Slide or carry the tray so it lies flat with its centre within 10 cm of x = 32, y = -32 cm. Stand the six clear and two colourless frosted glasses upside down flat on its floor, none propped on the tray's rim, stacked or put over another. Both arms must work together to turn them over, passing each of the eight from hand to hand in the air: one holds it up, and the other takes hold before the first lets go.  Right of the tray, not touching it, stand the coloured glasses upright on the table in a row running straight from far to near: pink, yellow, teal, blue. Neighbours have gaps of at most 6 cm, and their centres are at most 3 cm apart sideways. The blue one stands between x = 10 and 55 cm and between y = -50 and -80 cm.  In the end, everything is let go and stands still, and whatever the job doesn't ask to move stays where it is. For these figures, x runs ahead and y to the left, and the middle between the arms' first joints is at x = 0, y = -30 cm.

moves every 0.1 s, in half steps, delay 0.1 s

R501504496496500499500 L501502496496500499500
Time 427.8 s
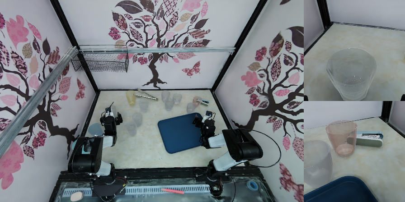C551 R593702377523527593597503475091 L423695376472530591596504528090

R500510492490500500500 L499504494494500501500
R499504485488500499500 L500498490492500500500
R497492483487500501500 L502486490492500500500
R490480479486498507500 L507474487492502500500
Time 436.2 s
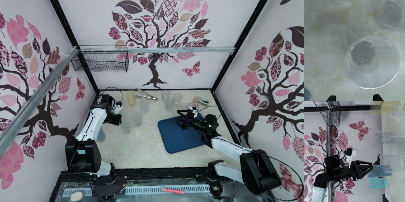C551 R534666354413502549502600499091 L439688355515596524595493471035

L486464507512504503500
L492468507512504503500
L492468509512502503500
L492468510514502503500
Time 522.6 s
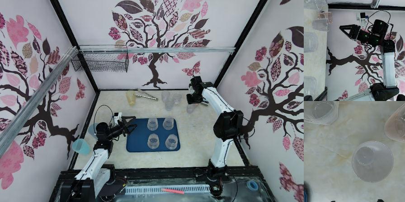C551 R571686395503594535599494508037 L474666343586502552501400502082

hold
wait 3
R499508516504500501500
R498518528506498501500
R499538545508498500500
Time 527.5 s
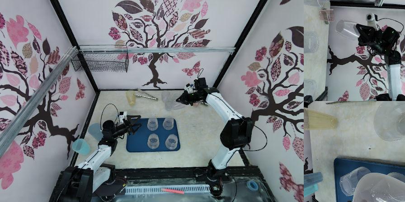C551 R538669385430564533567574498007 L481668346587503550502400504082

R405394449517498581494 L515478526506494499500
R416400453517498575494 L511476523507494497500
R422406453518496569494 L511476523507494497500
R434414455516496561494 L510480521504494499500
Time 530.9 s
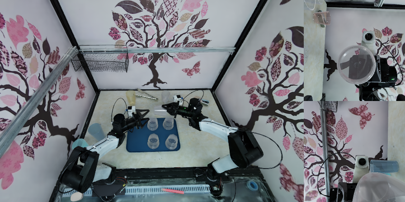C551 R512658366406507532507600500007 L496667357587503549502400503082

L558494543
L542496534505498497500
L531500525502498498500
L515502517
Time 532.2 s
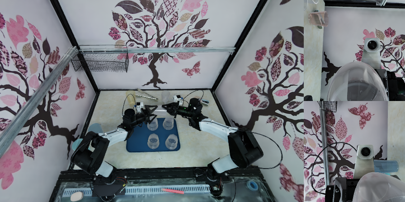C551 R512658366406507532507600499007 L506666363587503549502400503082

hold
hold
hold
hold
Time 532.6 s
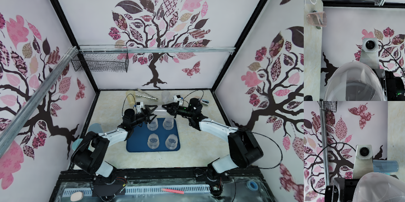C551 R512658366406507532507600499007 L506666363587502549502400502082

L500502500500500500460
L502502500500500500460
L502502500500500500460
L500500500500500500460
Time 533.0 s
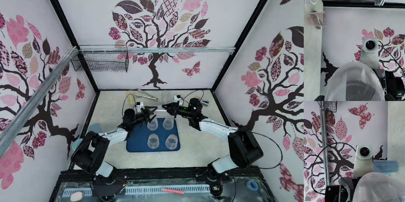C551 R512658366406507533507600499007 L506666363587502549502400502057

L500500500500500500460
L500500500500500500460
R502500500500500500524
R502500500500500500524
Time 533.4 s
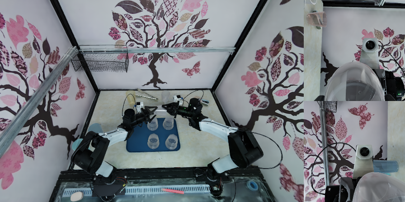C551 R512658366406507533507600499010 L506666364587502549502400502057

R502500500500500500518
hold
R513506495498496498500 L491506494500504502490
R525512489499492496500 L482514488497508505490
R543520491500492490500 L463522484497510514490
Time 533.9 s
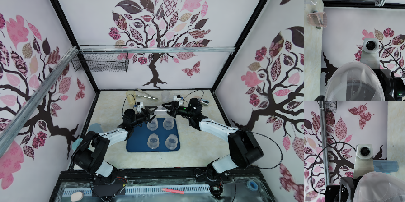C551 R513658366406507532507600499030 L506666364587502549502400502057

R563524493501496486500 L443530480495508522490
R560526497503496478500 L440530467498510530490
R552530495504496472500 L447530452498512536490
R537536500508494461500 L458530440499516543490
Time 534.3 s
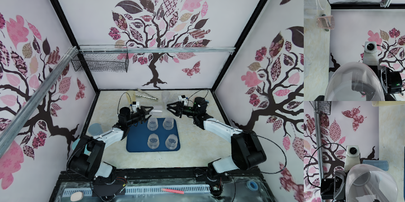C551 R522662367407514533514599499030 L498667363587509549510401501057

R531534507512492453500 L461530434498518549490
R527524516520492443500 L461520434503520554490
R525530526522492435500 L457512433506520557490
R525542534520494427510 L453510433509520561490
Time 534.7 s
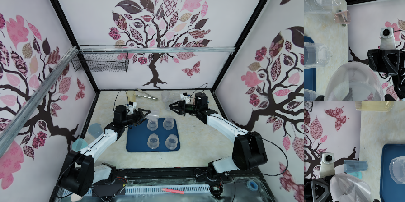C551 R526663370410530533534594508030 L492667356585526545531405496057

R527556536517494420510 L451516434510520568490
R531562535516494417506 L453524445511518572490
R530560533518492416500 L453530453512516576490
R532556533518492416500 L459542461512516578490
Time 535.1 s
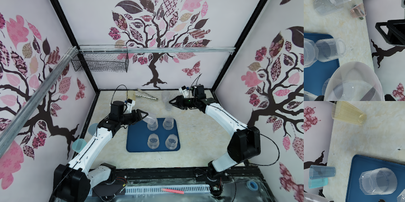C551 R528665378425554538563575520040 L486664351578546543557420483057

R533552536518494416500 L464546466514516579490
R533548538520496416500 L471554475513516581490
R532544540520496416500 L470562485511514580490
R528540541521496423500 L477562495512514578490
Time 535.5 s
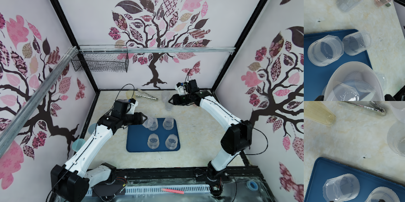C551 R530670385451575545587538532040 L484668348558569543581451469057

R525536544519496428500 L480560500513514574490
R519538545517498438500 L484554501512514568490
R512540548516498446500 L485550501511512562490
R507548544511498457500 L487542501509510551490
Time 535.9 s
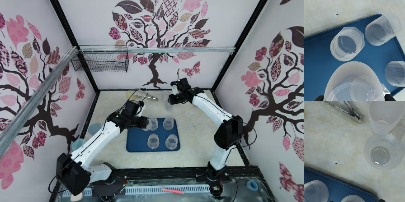C551 R530675392472581552592508537040 L485677348538582544589481459057

R503552542507498467500 L487536501507508542490
R503550535503500478500 L488528499503506531490
R500544531501500486500 L488522497501504525490
R499524522502500492500 L489512496499504516490
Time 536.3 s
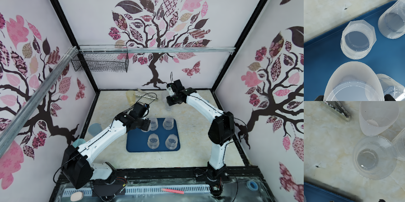C551 R531683396482583552592496538040 L486682349526585545589497455057

R499510516 L489506494497502512490
R499502512 L487502493498502508490
R499500512 L488504491496500507490
R500502510 L488506489496500507490
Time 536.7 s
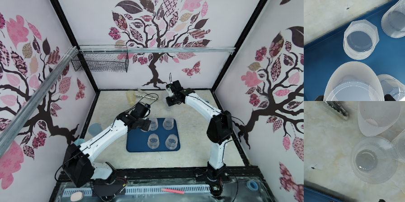C551 R531684397483583553592495539040 L486682350525585546589499454057

R500504508 L488504489497500505490
R501506504 L490504490497500505490
R500506500 L493502492
L495500495
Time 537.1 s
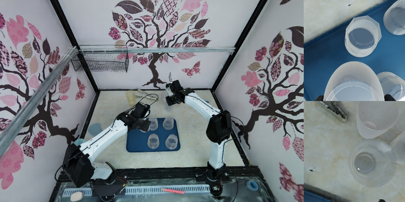C551 R530685398483583553592494539040 L485683349523587545589500454057

hold
hold
L502496500
L502496500
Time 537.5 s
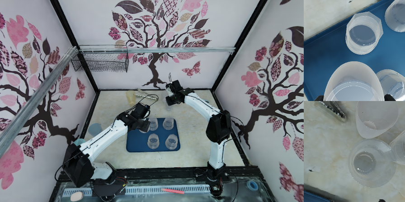C551 R530685398484583553592494539040 L484683348522587544589501454057

L502496500
L502496502
L502496502
L502496502
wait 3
R496508511 L506504510503500497490
R491516523502500500500 L510512519508500493490
R485534540504500501500 L512534521508500491490
R481550551 L510560519508500493490
R481564561503500503500 L505588507
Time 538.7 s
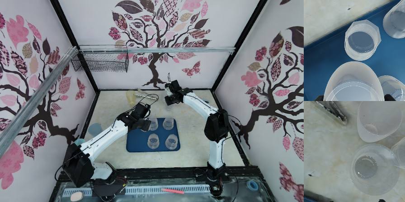C551 R528689402484583553592494539040 L486686350524585547589500454057

R480568565505500503500 L501598504500500498490
R487568552 L502592502498500500490
R489562541503500503500 L502586502498500502490
R496550528502500502500 L500572500496500501490
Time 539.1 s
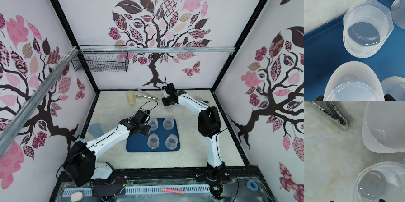C551 R525701409484583553592493539040 L485698349523585546589501454057

R502546519500500500500 L495564495495500503490
R505530513 L495546495
R506518510 L497534495
R507512506 L497528497
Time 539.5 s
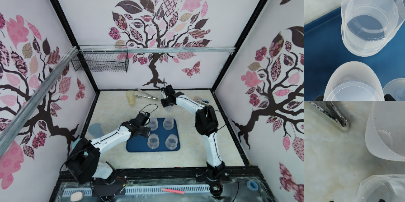C551 R524705410484583553592493539040 L485703349523586546589501454057

R509514504 L495528497495498503490
R509514504 L495530495493498503490
R510514502 L493530492493498503490
R508514502 L493526492493500503490
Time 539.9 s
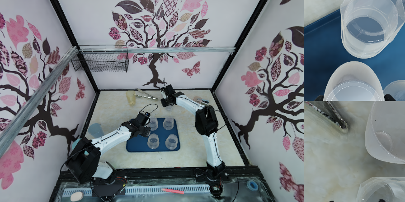C551 R524705411483582554592493539040 L485704350523586546589501454057

R507516497 L495516495
R503514497 L500504498
R499510496
R498504498
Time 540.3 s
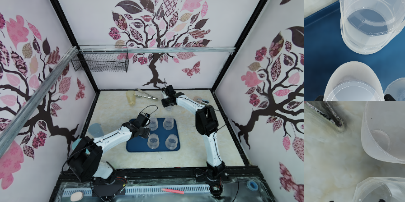C551 R525707411484583554592493538040 L484706349522587545589501454057

hold
hold
hold
hold
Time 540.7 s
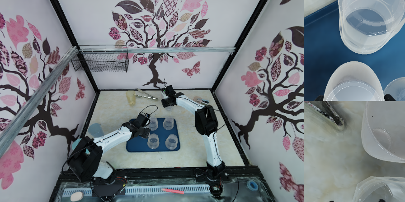C551 R525707411484583553592493538040 L485706349523587544588501453057

hold
R498498500500500500461 L500508502
R498500500500500500461 L500514502
R498498500500500500482 L500514502502498500516
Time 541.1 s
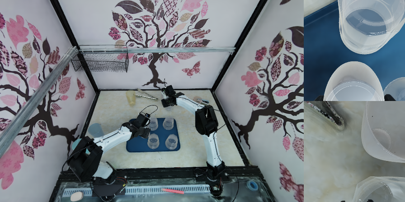C551 R525707411484583553592493539015 L485707349523587544589501453057

R500500500498500502491 L498512500500498500516
R500500500500500502491 L502504502502500500515
R500500500500500502491
R503494484496500499491 L493494492495500503500
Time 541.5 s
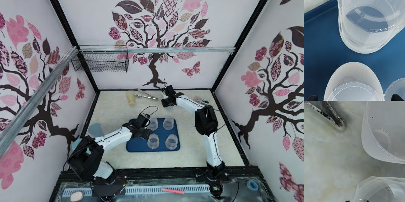C551 R525707412484583554592493539011 L484708349523587544589500454071

R506488471494502499491 L487488483490500506500
R509468459490500498491 L493460484491500504500
R512448445486502497491 L502428490494500499500
R504404454487504505491 L517400508499498484500
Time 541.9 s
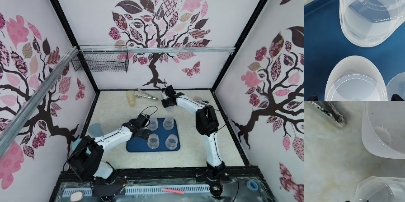C551 R526707409485585551592493539011 L484706347520589541589501454071

R491360467492504517491 L526392514500496473500
R474320476500508537491 L528408520495494464500
R467300474505510552491 L534422524491492457500
R473306455501514564491 L538436531487490446500
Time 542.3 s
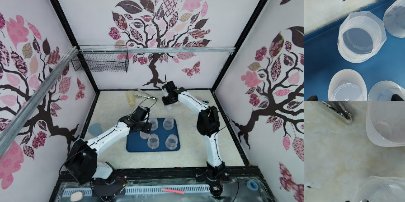C551 R523692405477586546593505537011 L488691352533584543589487457071

R473312447497516571491 L545440536485490437500
R477320446497518579491 L548440545485488429518
R477328446496518583491 L553436550483488425518
R475348444496516585491 L546426543487488419510
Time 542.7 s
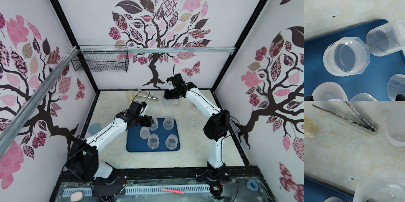C551 R520669397454576546589537527011 L491686358553575540585458468089

R471358447500514588491 L540420535489488418500
R471376445501514590491 L525418518489488416500
R474382447503514593491 L514422501487488417500
R476386448506514593491 L503414486489488418500
